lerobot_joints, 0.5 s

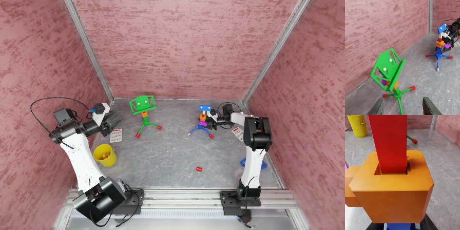R joints -1 127 84 -30 -74 -72, 435 -147 105, 9 95 -29, 100 -9 1, 44. L joints 39 68 74 -65 76 70, 273 317 363, 71 -67 -21, -70 -68 -19, 46. Camera -120 75 863, 63 -2 -78, 0 -100 3
{"right_j1.pos": -0.6, "right_j2.pos": 126.7, "right_j3.pos": 84.1, "right_j4.pos": -30.0, "right_j5.pos": -73.6, "right_j6.pos": -72.4, "right_grip.pos": 47, "left_j1.pos": 39.2, "left_j2.pos": 68.1, "left_j3.pos": 73.9, "left_j4.pos": -65.4, "left_j5.pos": 76.1, "left_j6.pos": 70.0, "left_grip.pos": 50}

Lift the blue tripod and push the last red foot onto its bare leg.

{"right_j1.pos": 0.5, "right_j2.pos": 124.9, "right_j3.pos": 81.2, "right_j4.pos": -24.2, "right_j5.pos": -72.2, "right_j6.pos": -67.9, "right_grip.pos": 48, "left_j1.pos": 39.2, "left_j2.pos": 68.1, "left_j3.pos": 73.9, "left_j4.pos": -65.4, "left_j5.pos": 76.1, "left_j6.pos": 70.0, "left_grip.pos": 51}
